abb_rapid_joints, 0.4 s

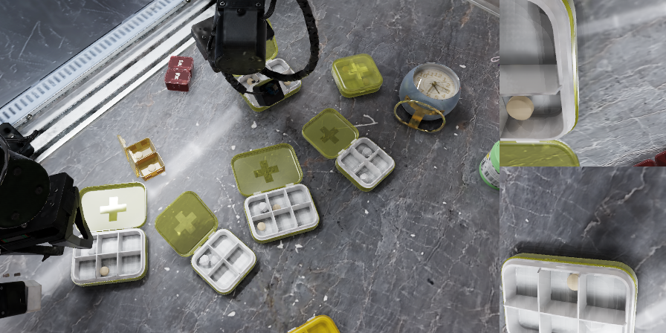R joints 13 63 33 -41 0 55, 219 -255 69, 32 7 -94, -63 -73 -27, 38. L joints -48 103 65 -65 9 -33, 150 92 50, -27 6 -96, -25 -97 1, 1. Camera 484 -221 569, -31 34 -89, 74 67 0
T_ROB_R: MoveAbsJ [13.1,63.4,33.2,-40.6,0.1,55.1], vmax, fine, tool0;
T_ROB_R: g_MoveTo 37.5;
T_ROB_L: MoveAbsJ [-48.2,103.3,64.9,-64.9,9.3,-33.0], vmax, fine, tool0;
T_ROB_L: g_MoveTo 1.0;

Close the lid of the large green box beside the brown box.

T_ROB_R: MoveAbsJ [12.8,63.6,32.0,-38.8,-0.2,54.0], vmax, fine, tool0;
T_ROB_R: g_MoveTo 38.8;
T_ROB_L: MoveAbsJ [-44.2,114.7,76.3,-78.7,13.7,-25.8], vmax, fine, tool0;
T_ROB_L: g_MoveTo 0.0;
